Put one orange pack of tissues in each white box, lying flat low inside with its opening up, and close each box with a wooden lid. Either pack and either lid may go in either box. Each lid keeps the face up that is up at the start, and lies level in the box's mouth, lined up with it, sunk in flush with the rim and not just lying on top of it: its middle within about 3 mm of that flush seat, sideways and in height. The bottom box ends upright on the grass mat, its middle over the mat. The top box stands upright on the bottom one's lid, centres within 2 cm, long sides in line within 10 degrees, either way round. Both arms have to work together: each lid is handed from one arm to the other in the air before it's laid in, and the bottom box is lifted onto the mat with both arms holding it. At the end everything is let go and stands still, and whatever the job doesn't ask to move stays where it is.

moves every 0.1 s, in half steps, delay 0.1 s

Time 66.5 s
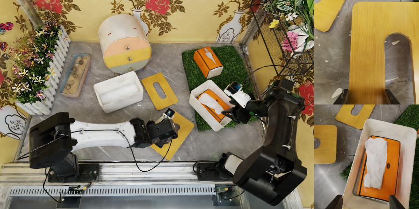C563 R573668334451578539561499579061 L509695318528587541579503439044

R421488421501460513500 L526420518509546482490
R421490421500460515500 L527420516509548482490
R421490421498462514500 L526420518509546482490
R419488421498462514500 L526418518510546480490
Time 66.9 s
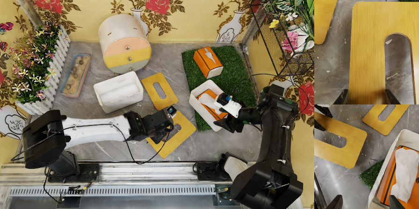C563 R562668323442576529543498590061 L509693320535588533566501425044

R419488421498464514500 L529414516510548480490
R422488424496466513500 L531410517510548480490
R419492433494466513500 L531404517510548478490
R414494444492468512500 L532400518510550478490
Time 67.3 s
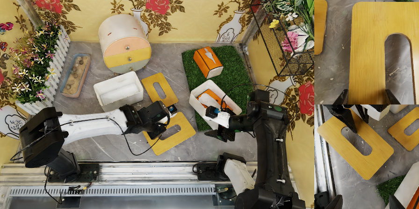C563 R550667313436575518522496597061 L508692322541588524551500414044

R419496456492474512500 L529404515510548478490
R426500481495482511500 L525408513510544480490
R437500501495488511500 L524416509509540482490
R445498511497492510500 L523422509509536482490
